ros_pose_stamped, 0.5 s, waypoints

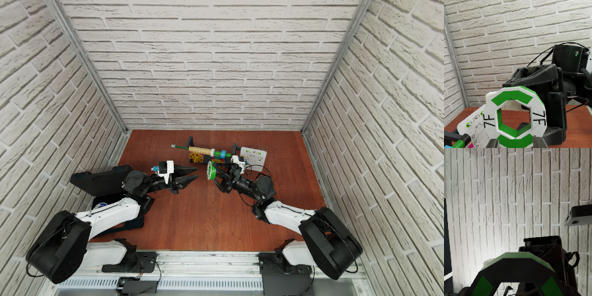R 256 -28 292, 37 90 24, -1 26 -97, 66. L 239 43 302, 18 -97 19, -97 -20 -12, 25. Camera -112 -58 881, 63 0 -78, 1 -100 0
right_pose: {position: {x: 0.2558, y: -0.0275, z: 0.2917}, orientation: {x: -0.599, y: 0.152, z: -0.110, w: 0.778}}
right_gripper: {position: 0.0660}
left_pose: {position: {x: 0.2388, y: 0.0431, z: 0.3016}, orientation: {x: 0.462, y: -0.437, z: 0.623, w: 0.455}}
left_gripper: {position: 0.0254}

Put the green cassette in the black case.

right_pose: {position: {x: 0.2541, y: -0.0278, z: 0.3078}, orientation: {x: -0.584, y: 0.133, z: -0.126, w: 0.791}}
right_gripper: {position: 0.0590}
left_pose: {position: {x: 0.2383, y: 0.0441, z: 0.3026}, orientation: {x: 0.455, y: -0.434, z: 0.616, w: 0.475}}
left_gripper: {position: 0.0259}
